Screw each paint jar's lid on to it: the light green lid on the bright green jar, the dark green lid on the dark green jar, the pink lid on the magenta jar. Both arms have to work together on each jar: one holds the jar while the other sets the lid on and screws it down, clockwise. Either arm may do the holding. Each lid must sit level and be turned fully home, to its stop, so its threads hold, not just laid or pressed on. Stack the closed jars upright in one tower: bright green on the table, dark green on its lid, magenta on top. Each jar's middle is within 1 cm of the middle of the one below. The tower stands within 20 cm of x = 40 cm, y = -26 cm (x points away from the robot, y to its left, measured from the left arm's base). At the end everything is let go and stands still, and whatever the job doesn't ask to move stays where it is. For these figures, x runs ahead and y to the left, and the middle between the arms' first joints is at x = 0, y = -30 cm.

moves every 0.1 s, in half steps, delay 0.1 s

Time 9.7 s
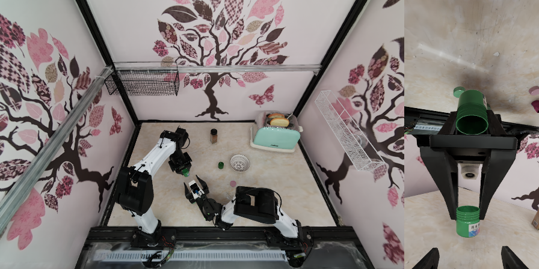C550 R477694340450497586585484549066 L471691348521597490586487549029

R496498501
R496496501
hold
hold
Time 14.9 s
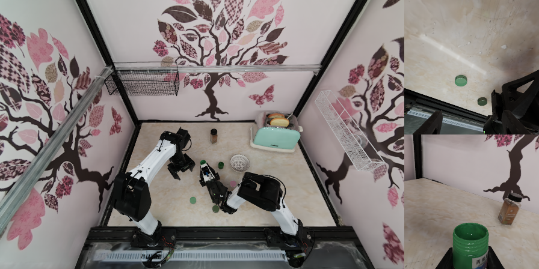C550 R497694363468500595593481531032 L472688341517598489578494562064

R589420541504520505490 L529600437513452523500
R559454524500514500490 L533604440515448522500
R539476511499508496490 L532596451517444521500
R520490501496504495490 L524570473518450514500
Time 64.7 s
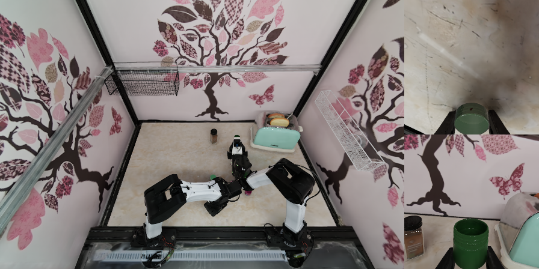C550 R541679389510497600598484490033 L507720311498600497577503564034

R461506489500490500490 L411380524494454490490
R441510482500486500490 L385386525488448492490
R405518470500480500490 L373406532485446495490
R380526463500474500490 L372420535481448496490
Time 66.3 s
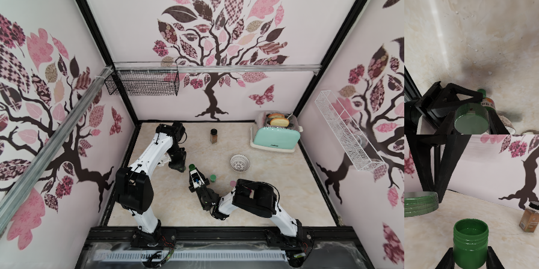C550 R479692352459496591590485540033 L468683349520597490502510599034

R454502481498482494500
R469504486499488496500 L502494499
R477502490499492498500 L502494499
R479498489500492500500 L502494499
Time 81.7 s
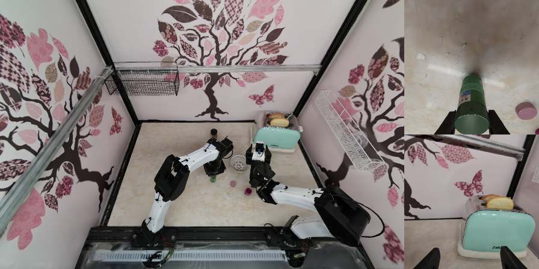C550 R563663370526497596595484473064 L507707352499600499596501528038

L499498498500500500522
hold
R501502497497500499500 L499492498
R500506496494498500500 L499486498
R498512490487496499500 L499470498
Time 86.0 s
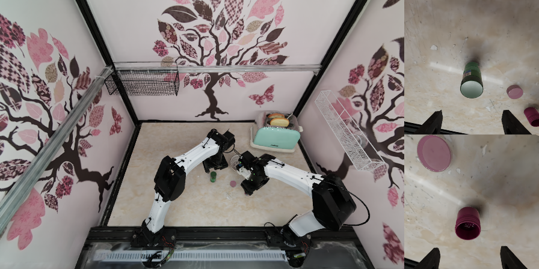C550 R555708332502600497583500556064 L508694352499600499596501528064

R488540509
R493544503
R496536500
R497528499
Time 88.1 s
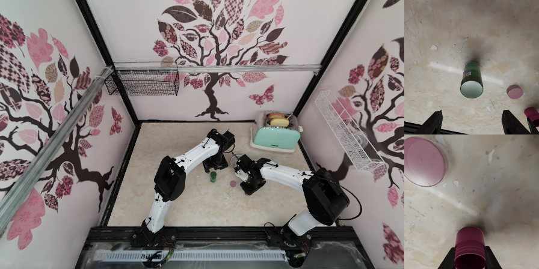C550 R553716333501600498583500556029 L508694352499600499596501528064

R501490502500500500494 L502500499504504500500
R501484502500500500494 L504502499511506500500
R502468506498506501504 L509502496525512499500
R502452510498514501500 L513502490536518499500
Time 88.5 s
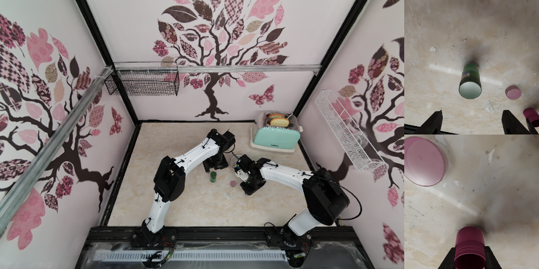C550 R554716332501600498583500556029 L508694352499600502596500527064

R501430525494540507500 L523502493552524497500
R505418535491562510500 L531500503565528496500
R510412543484594513500 L535500512571528496500
R513416544475614514500 L540498521575528494500
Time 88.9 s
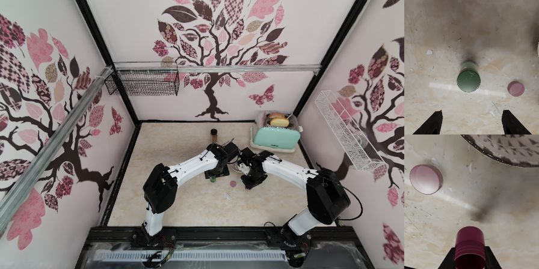C550 R554704339496600497594505533029 L510695346502596527599495512064

R513426540469622514500 L546494525574526493500
R511432534467622515500 L549492526572526493500
R508444521471600513500 L554486524570524492500
R502452512476582511500 L556482523568522493500
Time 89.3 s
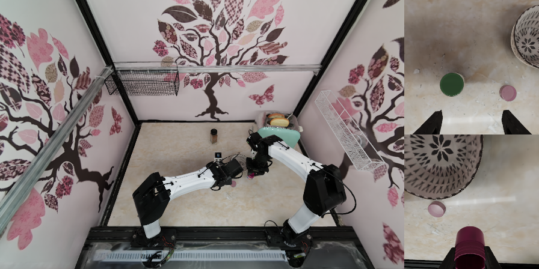C550 R556695348486599492597512480029 L515696345509585551600492496064

R501468502481552507500 L557478519567522491500
R499480496487532505500 L556476517567522491500
R499488496493516503500 L554474513565520490500
R499490498494510502500 L556470512563520491500
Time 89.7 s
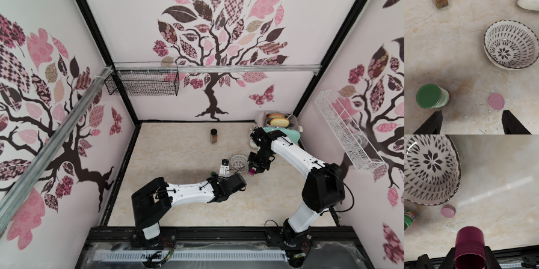C550 R556692349481598489588513455029 L522697345519568571598494480064

R501490502496506501500 L557468510560518489500
R501490502 L559474507557516491500
R501490504 L557488504551514493500
R501494502 L554498501546514497500
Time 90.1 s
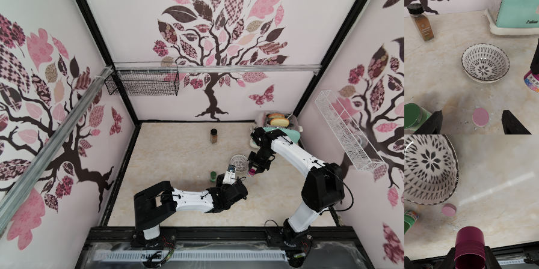C550 R556691349480597488587512452029 L530693345530546584595496468064

L551500498544514498500
L550496496543514496500
L549496494543514496500
L548496492543514496500
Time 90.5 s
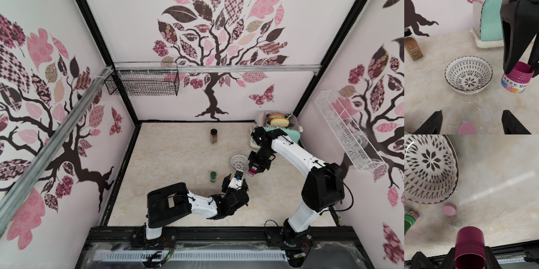C550 R556690348479597488586512451029 L538693344538529588592502460064

L546496491543514496500
L545494489543514494500
L540492487540514493500
L538486487538514492500
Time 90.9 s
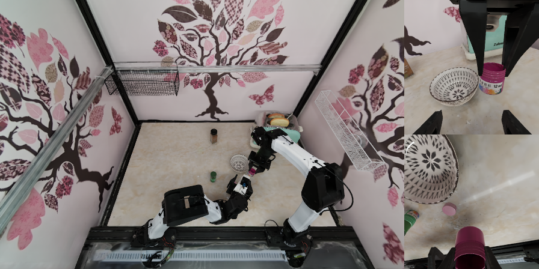C550 R556690349479597488586512451029 L545695342544513589588511454064

L534480489531512490500
L528480489524510491500
L519486488517508493500
L513496489511508496500
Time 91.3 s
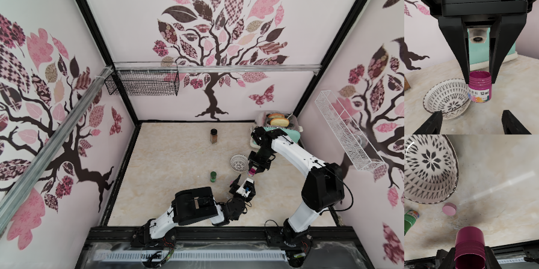C550 R556690349479597488586512451029 L549693342547500588587514454064

L509506490506508500500
L510512492504508500500
L508514493503506501500
L508514493503506501500
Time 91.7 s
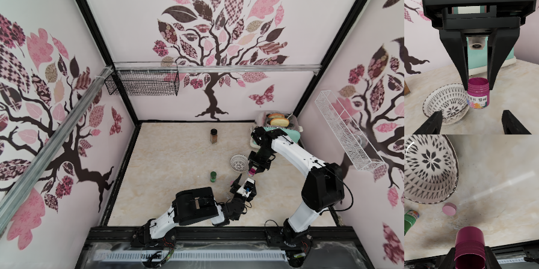C550 R556690349479597488586512451029 L549691342547498588587514453064

L506514493503506501500
L506508493
L503502497
hold
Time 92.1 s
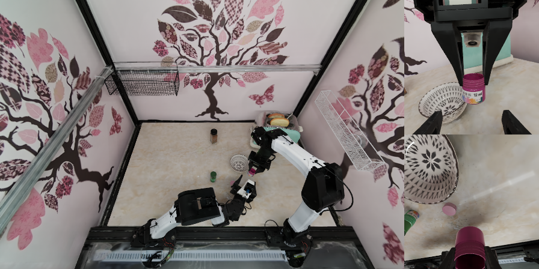C550 R556690349479597488586512451029 L550693341550497587586515451064

hold
hold
hold
L498504501
L498504501
L498504501
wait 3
L500504506
L503506514
L510508531
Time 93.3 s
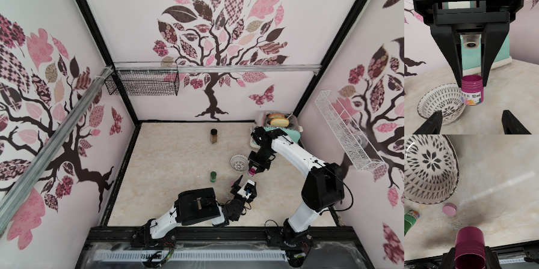C550 R556690349479597488586512451029 L551693341550496586586515451064

L520510541
L525508553
L524510557
L521510543
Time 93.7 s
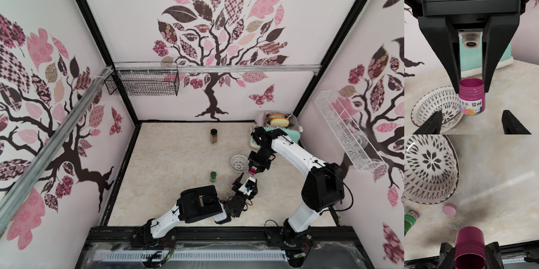C550 R556690349479597488586512451029 L553694346550496587586515451064

L519510531
L514508518
L509506512
L504504509
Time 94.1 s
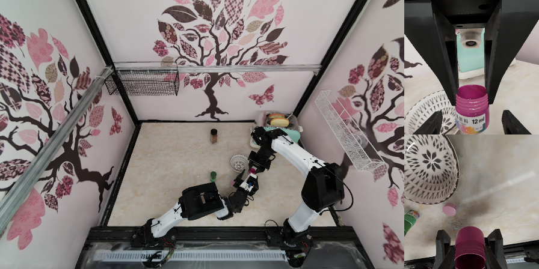C550 R556690349479597488586512451029 L556695350551496586586515451064

L502502510
L502502510
L502502510
L501502508
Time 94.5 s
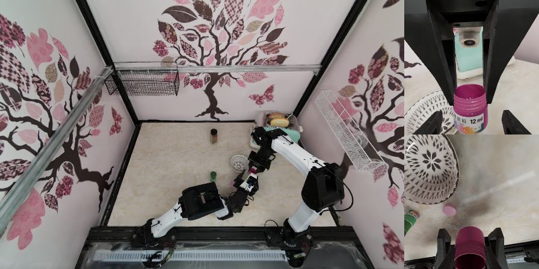C550 R556690349479597488586512451029 L556695350551497586585516450064

L502502506
hold
hold
hold
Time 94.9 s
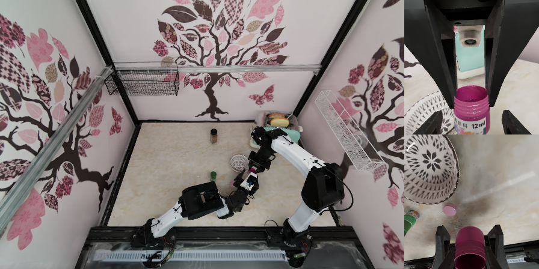C550 R556690349479597488586512451029 L556696351551497586585516450064

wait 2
L500496500
L499492498
L499490498
L499488496
L499488496
L499486496
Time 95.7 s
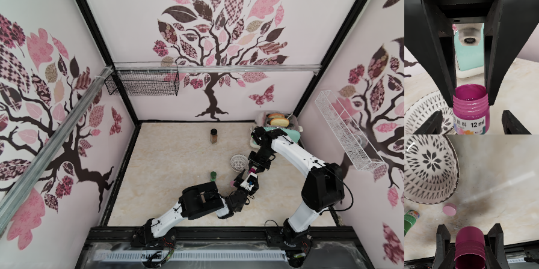C550 R556690349479597488586512451029 L556696351551498586585516450064

L499486496
L499486496
L499486496
L499486496
L499486496
L499486498
L497486499
L497486499
L497490499
hold
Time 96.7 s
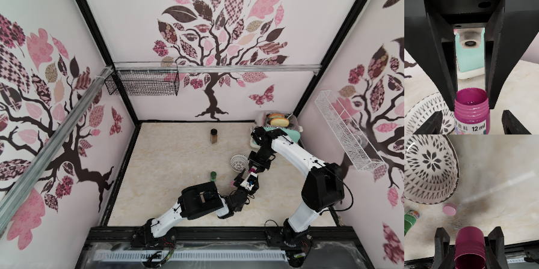C550 R556690349479597488586512451029 L556694351551497586585515450064

hold
hold
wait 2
L500502500500500500460
L500502500500500500460
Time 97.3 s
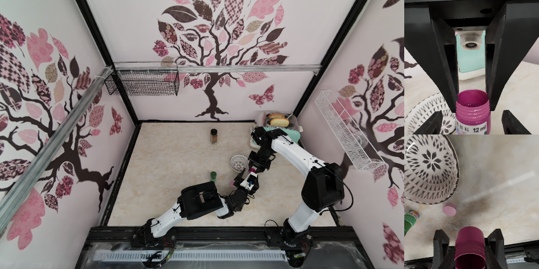C550 R556690349479597488586512451029 L556694351551497586585515450055

L500502500500500500473
L500502500500498500486
L498502501500498500486
L499502503500498500486
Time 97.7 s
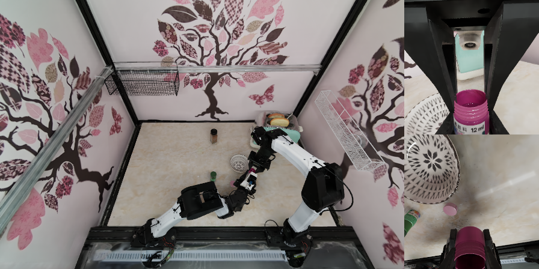C550 R556690349479597488586513451029 L556694351551497586585515450033

R499500498500500500536
R499498498500500500536
R499498498500500500522
hold
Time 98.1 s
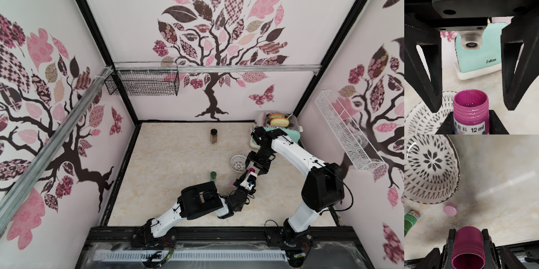C550 R556690349479597488586513451064 L556694351550497587586515451033

R502492499
R504486500
R507470502
R509458501 L500500500
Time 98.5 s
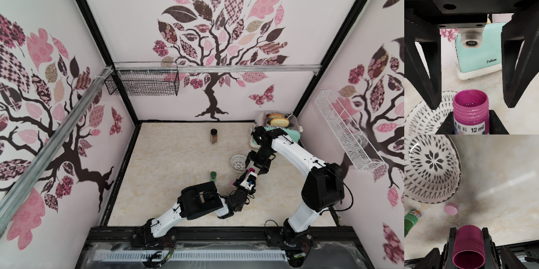C550 R556689350479597489586513451064 L556694351550497587586515451033

R503450503500484500500 L483496507500494500490
R497448503500470500500 L465494514500488500490
R480460504500442500500 L425484529500476500490
R468470502502418499500 L392472542502468499490
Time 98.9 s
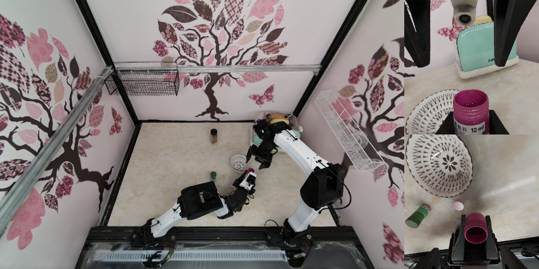C550 R555680353478597491589516457064 L554696351548498588587516453033

R462490496504390499500 L361450567502464495490
R461504487506370500500 L348434583505462490490
R476518477509358501500 L344434591506470489490
R487528471511350502500 L351440592505480490490
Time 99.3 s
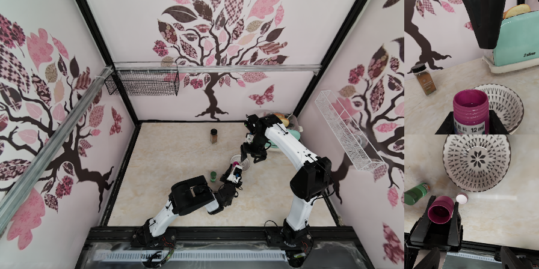C550 R549678355483598486598518506064 L533692362531500595593518469033

R495532470512344504500 L358450587503484492490
R497540469512340504500 L367452584504484494490
R495544472515338505500 L376458578504478494490
R493544477516340509500 L376468574503470497490
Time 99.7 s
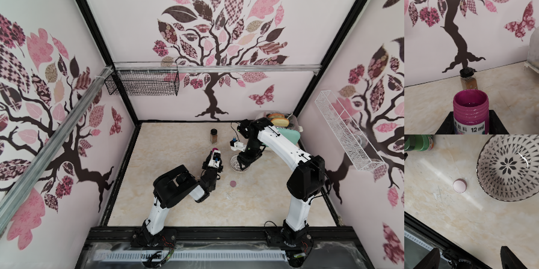C550 R547683350494598482568517571064 L507685379515498599598516486033

R485548482519342510500 L391478562500466500490
R478550487522344513500 L406482550500466500490
R465568492523344515500 L438482533500474500490
R454584498523346515500 L459480520501482497490
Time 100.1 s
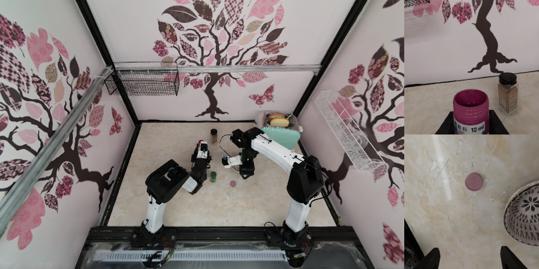C550 R545693346503599484500516599064 L489683389497498600599516503033

R450590504521358515500 L478484511501490497490
R448586510521370515500 L487484505502494499490
R458566512518398512500 L493482503
R466552513513422510500 L493482503
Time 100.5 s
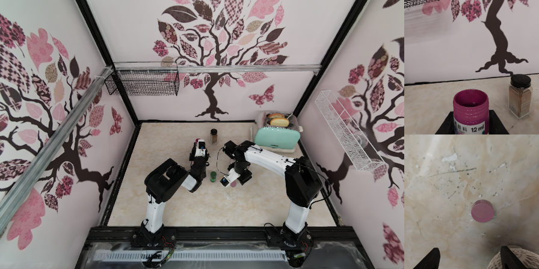C550 R539706344504600494438507578064 L486683391492498600598516508033

R479534508508450505500 L493482503
R490524502503470501500 L494482502
R498518494499482498500 L494482502
R500516489497490499500 L496486501
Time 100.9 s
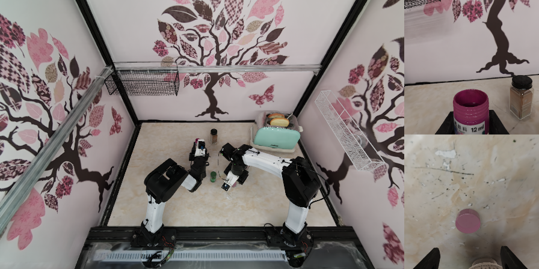C550 R536710347501600500421500561064 L486682391491498600598516509033

R502516489495492498500 L498492501
R503514486495494498500
R503512486495496498500
R502510489
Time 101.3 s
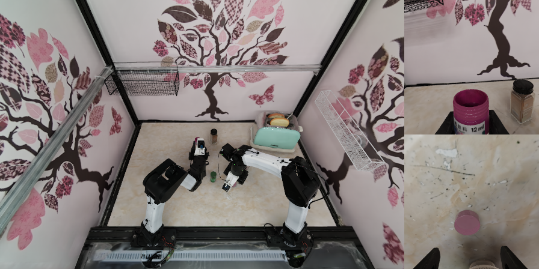C550 R536711346501600500419501558064 L485681391491497600598515510033

R500504494
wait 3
R497506499
R497512497
R495526498
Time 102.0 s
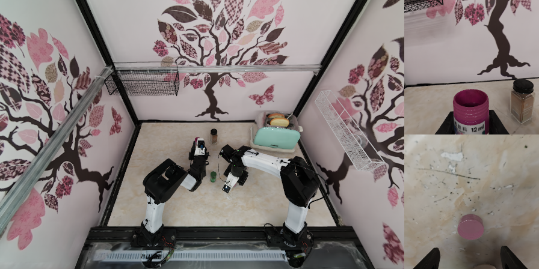C550 R536712346502600499418502558064 L485681391491497600598515510033

R492534497
R491538499
R492536501
R494526502
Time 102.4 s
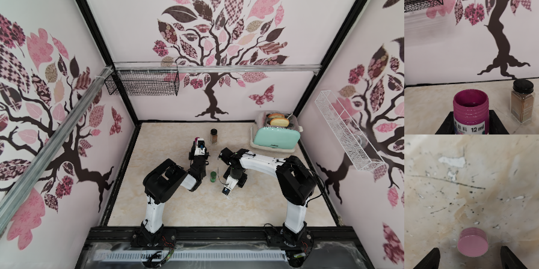C550 R536718344503600498418504557064 L485681391491497600598515510033

R495518504
R495508504
R495502504
R495500504
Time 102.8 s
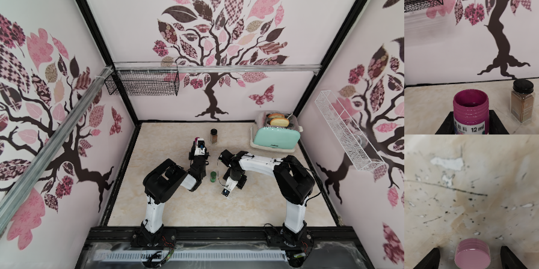C550 R536721344502600498418503557064 L485681391491497600598515510033

R496500501
hold
hold
R498500501500502500460
R498500501500502500460
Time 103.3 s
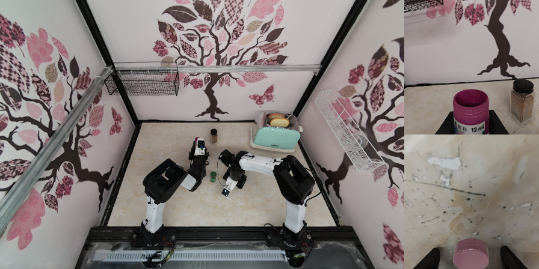C550 R535721344502600499418502557046 L485681391491497600598515510033

R498498501500502500473
R500498500500500500486
R500492500500500500486 L505502490
R500486500500500500486 L512502480500504500490
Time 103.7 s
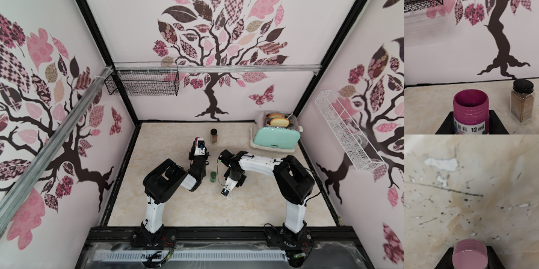C550 R535721345502600499418502557034 L485681391491497600598515510033

R504468500498502501490 L526502456500510500490
R509450501498506501490 L538502432500514500490
R524416506496516506490 L555498404501520497490
R538390509495524510490 L561492391503522497490
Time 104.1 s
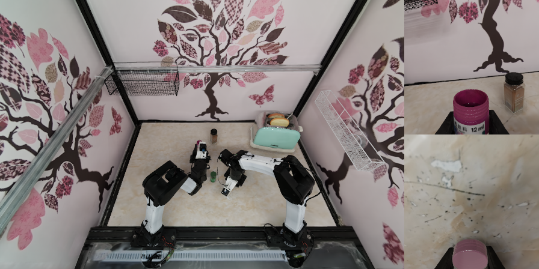C550 R536719344502600497419504558034 L489682385496499600598517504033

R562360515493538516490 L561490382504522494490
R576344513489548517490 L558490383504520494490
R584348506486554518490 L565496391504524494490
R587358496479558519490 L571502402502528495490
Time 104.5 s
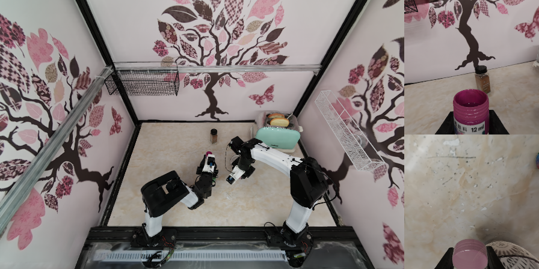C550 R544701349494600495432499574034 L502682366512498599598517489033

R575390484479552517490 L587514421503532497506
R560412479481544516490 L601522439501534497500
R537446473484530513490 L623536463501532497500
R520464475489520511490 L642546479500534500500
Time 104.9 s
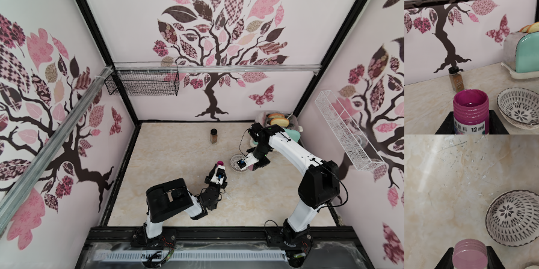C550 R556687352484598490456502590034 L517682353528497596595515473033

R508474482497512508490 L652550488500532500500
R503478486500506506490 L650552489500530500500
R502478489501504504490 L636552490499526503500
R505478490 L622558487498524507500
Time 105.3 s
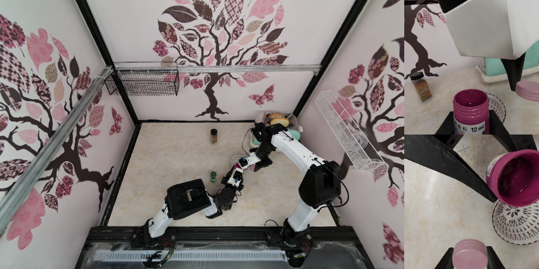C550 R557686350482597486460505592034 L540686353540494591591513460033

R505478490 L588554489497518510500
R503478492 L567552489495514510500
R495478491505500507490 L547548484496514512500
R486478492505498509490 L538548481496516512500
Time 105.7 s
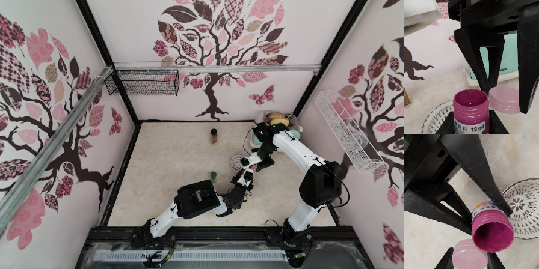C550 R560686349484598485463508593034 L551688354543492590590511458033

R483482500508498510490 L533550479496516512500
R483488500506496510490 L532552477494516513500
R483492500504494509490 L532554477494516513500
R482496498502494510490 L534556476493518516500
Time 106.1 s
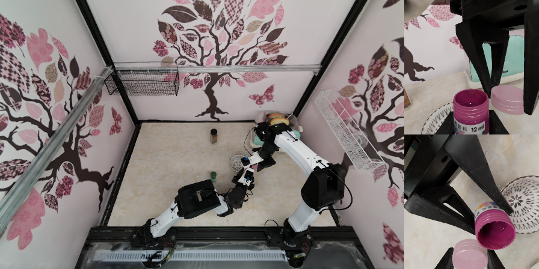C550 R560684349484598488465506594034 L551687354542491590590511459033

R484498498501494508490 L532554477493518516500
R484496498501494508490 L532554477493518516500
R485496499501494508490 L533552479495518515500
R485494499501494508490 L531550480495518515500
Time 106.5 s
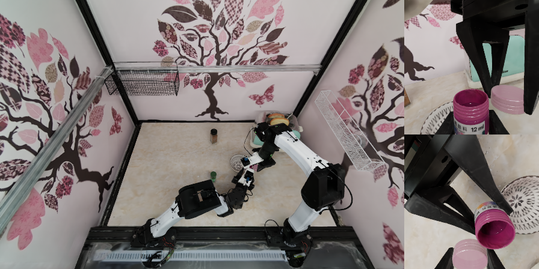C550 R560684349484598488465506594034 L551687354542491590591510459033

R485494499501494508490 L531550480493518516500
R483494500502494510490 L530550478493518516500
R483494500502494510490 L531550480493518516500
R483494500502494510490 L531548480493518516500
R483494500502494510490 L531548480493518516500
R483494500502494510490 L531548480493518516500
R483494500502494510490 L530548478493518516500
R483494500502494510490 L530548478493518516500
R485494499502494510490 L531548480493518516500
R500500500500500500490 L500500500500500500500
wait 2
